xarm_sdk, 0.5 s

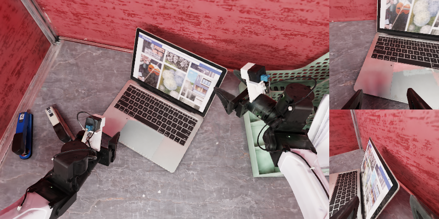R 599 -95 186, 57 80 -20, 82 -58 1, 80. L 407 219 81, 86 -8 -51, -9 -100 0, 66. Camera 242 -4 761, 38 10 -92, 23 -97 -1
right.set_servo_cartesian([598.9, -95.3, 185.7, 178.0, -78.3, 56.7])
right.set_gripper_position(723)
left.set_servo_cartesian([406.5, 219.2, 81.1, 179.7, -59.5, -4.9])
left.set_gripper_position(598)

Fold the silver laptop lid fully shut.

right.set_servo_cartesian([594.3, -93.6, 169.8, 184.2, -77.5, 53.4])
right.set_gripper_position(728)
left.set_servo_cartesian([406.6, 219.2, 81.3, 179.7, -59.5, -4.9])
left.set_gripper_position(603)
